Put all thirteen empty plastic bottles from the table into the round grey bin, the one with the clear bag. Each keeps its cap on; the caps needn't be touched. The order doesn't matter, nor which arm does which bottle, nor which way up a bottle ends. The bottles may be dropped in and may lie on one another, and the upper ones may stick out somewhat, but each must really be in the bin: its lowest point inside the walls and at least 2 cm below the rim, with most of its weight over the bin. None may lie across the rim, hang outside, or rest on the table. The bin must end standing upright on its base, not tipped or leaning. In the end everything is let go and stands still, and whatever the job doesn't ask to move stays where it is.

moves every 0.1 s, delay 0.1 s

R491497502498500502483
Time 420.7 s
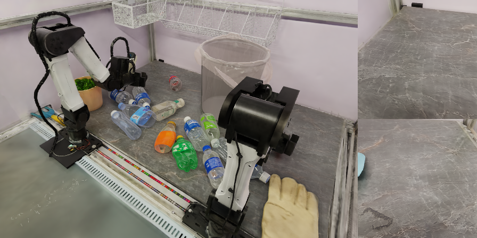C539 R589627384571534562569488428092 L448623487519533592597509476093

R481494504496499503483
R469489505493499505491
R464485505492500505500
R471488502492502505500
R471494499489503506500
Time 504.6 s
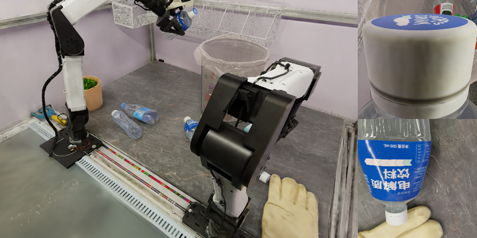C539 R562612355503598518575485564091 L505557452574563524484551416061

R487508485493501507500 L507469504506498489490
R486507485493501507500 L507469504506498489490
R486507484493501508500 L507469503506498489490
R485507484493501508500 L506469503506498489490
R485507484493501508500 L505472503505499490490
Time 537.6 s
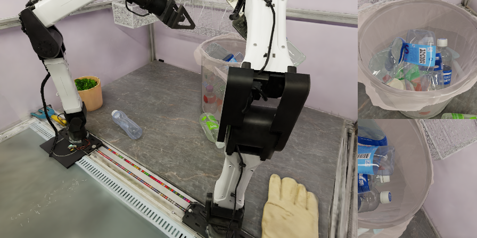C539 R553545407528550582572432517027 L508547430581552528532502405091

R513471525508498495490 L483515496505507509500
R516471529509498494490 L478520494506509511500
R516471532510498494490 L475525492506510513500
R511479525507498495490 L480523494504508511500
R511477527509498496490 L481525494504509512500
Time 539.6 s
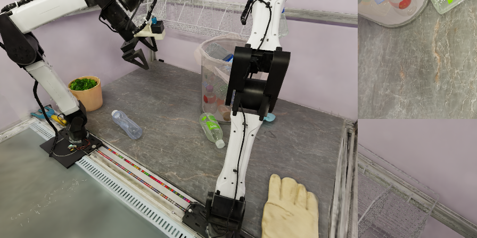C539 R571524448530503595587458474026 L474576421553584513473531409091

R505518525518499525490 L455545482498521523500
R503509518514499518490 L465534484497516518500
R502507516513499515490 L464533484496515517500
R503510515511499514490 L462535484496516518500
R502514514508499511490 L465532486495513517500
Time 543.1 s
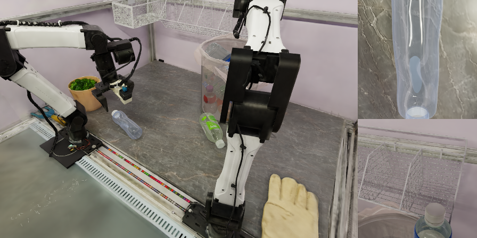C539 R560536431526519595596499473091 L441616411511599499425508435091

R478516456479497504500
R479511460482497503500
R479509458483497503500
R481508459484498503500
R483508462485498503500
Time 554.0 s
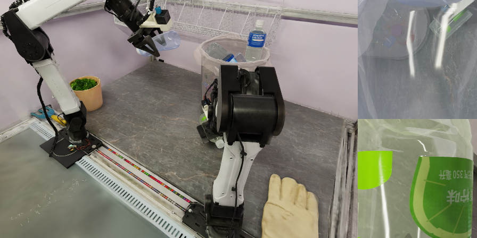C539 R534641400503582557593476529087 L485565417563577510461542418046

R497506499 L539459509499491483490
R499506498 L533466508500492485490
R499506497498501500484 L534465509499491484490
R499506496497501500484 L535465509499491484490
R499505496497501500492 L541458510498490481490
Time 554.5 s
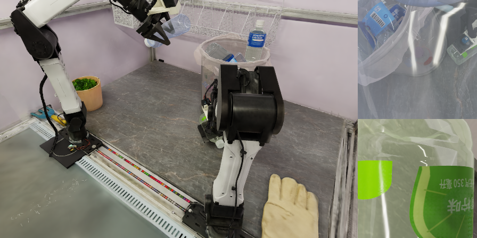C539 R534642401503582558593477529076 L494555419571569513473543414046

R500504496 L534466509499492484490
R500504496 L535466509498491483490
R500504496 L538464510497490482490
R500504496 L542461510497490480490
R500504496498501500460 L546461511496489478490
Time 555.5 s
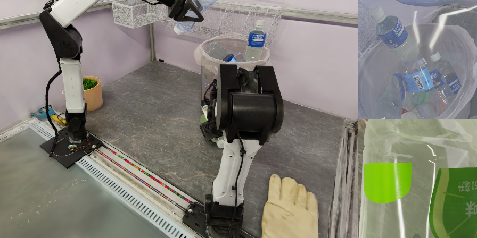C539 R534642401503582557593477528060 L519539424586547520502536407046

R500495495 L546479511492492476490
R500488492 L549488512490492475490
R499486492 L545491511492493478490
R499474490 L546496512491493477490
R499462492 L547495512490494475490
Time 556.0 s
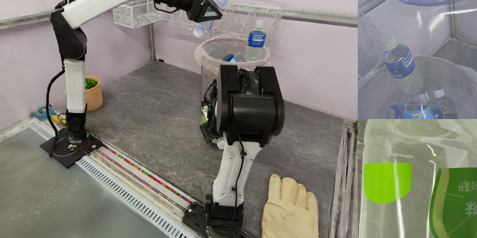C539 R534642398504584554593478529060 L533539427592533522515524404046

R499459497504500500490 L539491509492495476490
R497449500507498500490 L536490509492495477490
R495446498507496500490 L532489508493496478490
R495452497507496501490 L525486506495496480490
R492449497508492500490 L522489506495497482490
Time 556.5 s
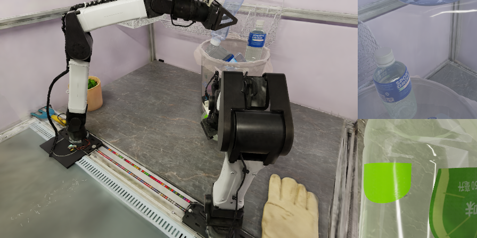C539 R534632393504586552593478529060 L545544430595521523521510403046

R490448495507489500490 L520491506496497483490
R490452496507489501490 L517491505497497485490
R489447497508487501490 L513491504498497488490
R488446496509486501490 L509490503499498490490
R489451497508487501490 L506489502500498491490
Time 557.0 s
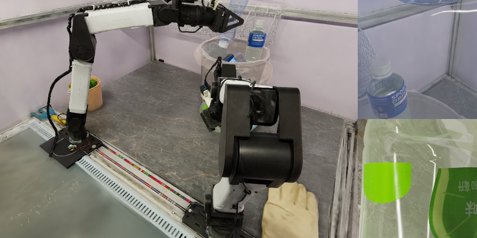C539 R531618389500585553590477537060 L549544431596513523523504403046

R489447497510486501490 L506490502500498492490
R489445496510484501490 L506492501500498493490
R491450497510486501490 L506492502500498493490
R490446499512485500490 L505493502500498494540
R490444498512484500490 L504495501501498495540
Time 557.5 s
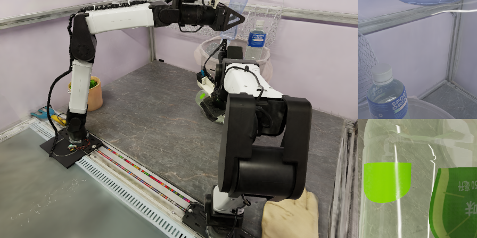C539 R529605387492583556584475549060 L550543432597510524524502403048

R491449499512486500490 L503495500501499496540
R493444500514487500490 L491492497501499497509
R492443500515487500490 L480490494500500499505
R493448501515488500490 L476491494
R494447503516489500490 L462477495498501502500
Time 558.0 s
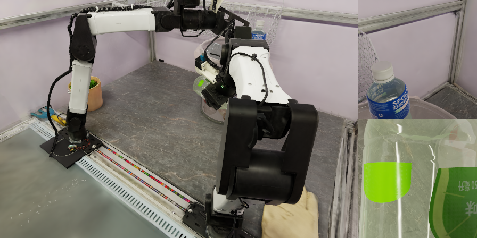C539 R528590386485579560577471557060 L551546432596509526526502403091

R495449502516490500490 L451467497496501504500
R496446503518491500490 L444470498495502507500
R498445506519492500490 L442484497494501513500
R498447507519494500490 L443500497494500518500
R499449507519495500490 L449511495494500520500
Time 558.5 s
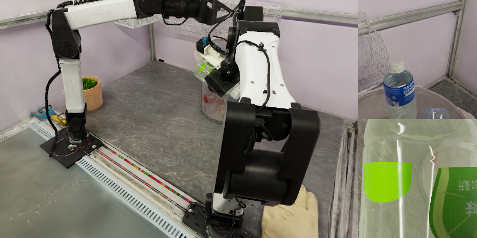C539 R528578388481572567572463559060 L536538431595514526527499404091

R499454507518495500490 L450515493494500521500
R500458507517496500490 L451512494495499519500
R499460508517497500490 L453507494496499517500
R499461508516497499490 L457502494497499513500
R498465507515497499490 L462499495498499511500
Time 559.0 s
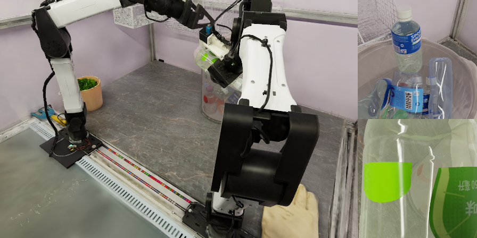C539 R529571389480566573572459556060 L522545429589537526528500404091

R498467505514497499490 L465499497499498510500
R498470505513497500490 L469497498499498508500
R498471504512497500490 L471496499500498507500
R498471504512497500490 L472494499500499506500
R498472504512497499490 L473492499501499505500
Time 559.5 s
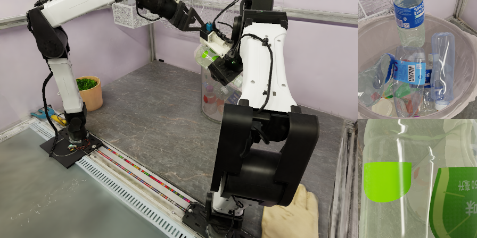C539 R529569389480564574572458556060 L516548428584547526529500404091

R498475504511497499490 L473491499501499504500
R498482501508498499490 L473491499501499504500
R499489500505499499490 L476490500501499503500
R499495499 L480489500
L482489500
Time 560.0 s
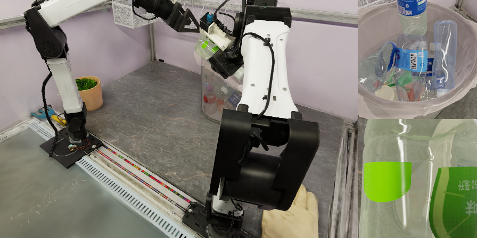C539 R529563391478556580570452553060 L513549428582551526530501404091

L483489500
R500502500 L484489500
R500502500 L484489500
R500502500 L486489500
R501502500 L490492500
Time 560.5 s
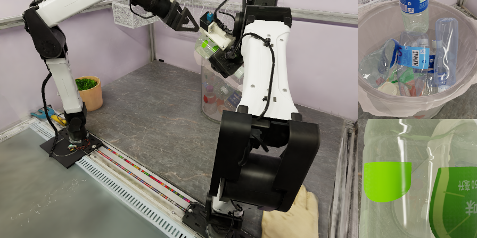C539 R529562391478556580570452553060 L510548428581552526530501405091

R501502500 L495497500
R501502500 L500503500
R500502500 L502505501
R501502500 L502504501
R501502500 L503503501
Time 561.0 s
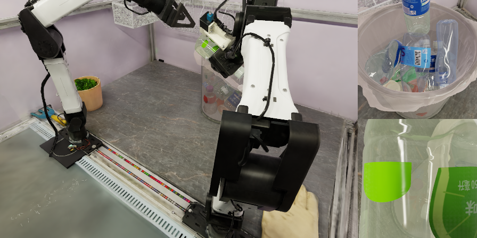C539 R529562391479556580570451552060 L508545428582551527530502405091

R501502500 L503503501
L503503500
L503503500
L503503500
L503503500
L502503500
L502502500
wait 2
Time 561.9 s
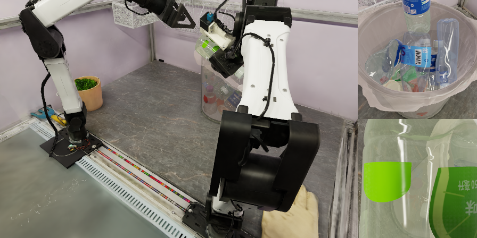C539 R529562391479556580570451552060 L508546428581551527530502405091

R502492507503502502490 L493501505500503500500
R504482515507504504490 L484502511500506500500
R506470524512507506490 L475503516500510500500
R507458531517509507490 L469499513500514499500
R508455530518509507490 L470493505500516497500
R507453532519509508490 L472493500500518497500
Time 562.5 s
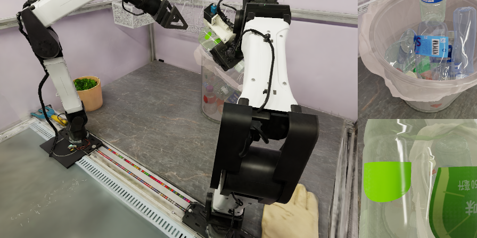C539 R531557396482550585576452544060 L501549438581553525528502404091

R508452534520509509490 L473498497500519498500
R507455532519509508490 L476502496499517499500
R508454533520509509490 L484502489499514500500
R508452534522510510490 L491500483499512499500
R507455529520508509490 L495498482499509499500
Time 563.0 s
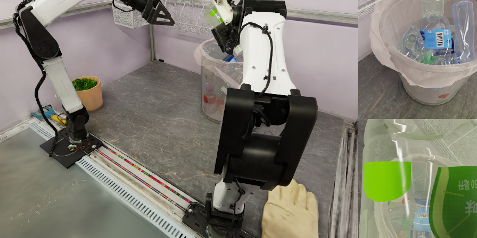C539 R534547408487533594585454528060 L493548444584552516517502401091

R508456531522509511490 L495498484498507499500
R510455533524510513490 L495498486498505499500
R510459537527510515490 L495498487498504500500
R511466538528510516490 L495498489499503500500
R511481536528509518490 L497499493
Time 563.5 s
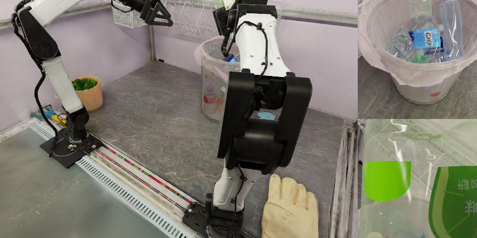C539 R536537421494512599593463510060 L492548441585551510511501401091

R511491535527509519490 L499500497
R511500532528508519490
R510502529529507519490 L501502501
R509502521528506517490 L501502501
R507499514527504515490 L501502501
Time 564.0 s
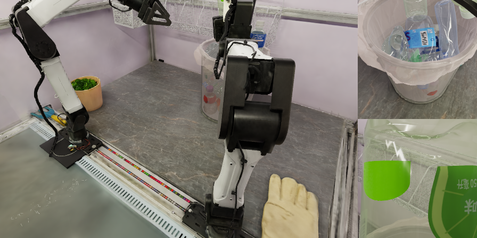C539 R540546437504490599599484494060 L491547439586551509510501401091

R505492505524503512490 L501502501
R504489500522503509490
R502485496517502506490
R500485495513501504490
R500487495509501502490
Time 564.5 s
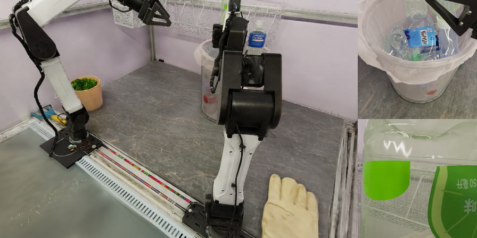C539 R542550441510473596599498489060 L491548439585551509510501401091

R499491496506501501490
R499495497504501501534
R499497497503501501534
R499499498503500501529
hold
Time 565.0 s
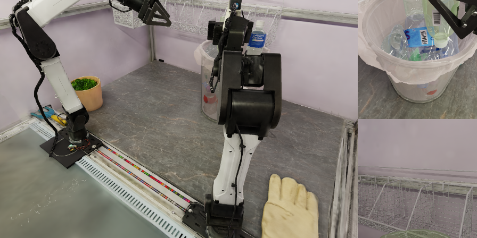C539 R541546440511468594599500489091 L491548439585551509510501401091

hold
R501502501
R499504488498500500500
R498505474497500500500
R498501462489501501500
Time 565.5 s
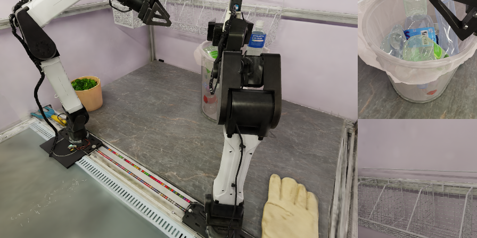C539 R541549439511468594599500489092 L491548439585551509510501401091

R499485454485501502500
R501478456482502503500
R503489462476502504500
R506504472470502505500
R507511475467502505500
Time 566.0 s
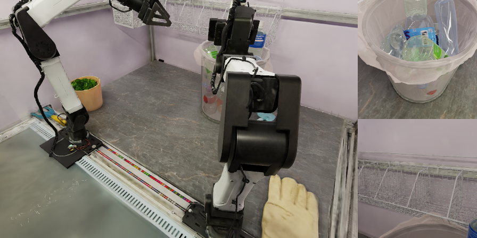C539 R540544424512485598599501488092 L491548439585551509510501401091

R507513472466502505500
R507511468466503505500
R507509465467503505500
R506510465468502505500
R506516474474502504500
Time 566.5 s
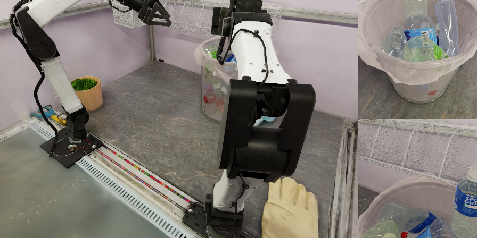C539 R542541416515519597599502485092 L491547439586551509510501401091

R505523477474501504500
R503523478475501504500
R504513478478501503500
R503506479483500502500
R503505478485500502500
